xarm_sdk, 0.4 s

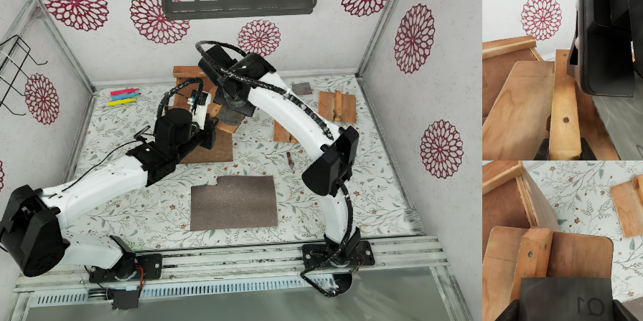R 378 -40 272, 58 -2 -81, -36 -90 -24, 64. L 337 33 250, 81 -47 -34, -50 -87 1, 19. Camera -186 -29 861, 53 -2 -85, -6 -100 -2
right.set_servo_cartesian([378.3, -39.7, 271.9, -163.8, -32.1, -30.5])
right.set_gripper_position(582)
left.set_servo_cartesian([336.8, 33.4, 249.5, 178.5, -70.0, -28.7])
left.set_gripper_position(176)

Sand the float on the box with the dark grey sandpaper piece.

right.set_servo_cartesian([374.2, -62.8, 272.9, -169.7, -33.2, -28.9])
right.set_gripper_position(526)
left.set_servo_cartesian([329.5, 35.8, 226.5, 182.1, -64.9, -33.0])
left.set_gripper_position(0)
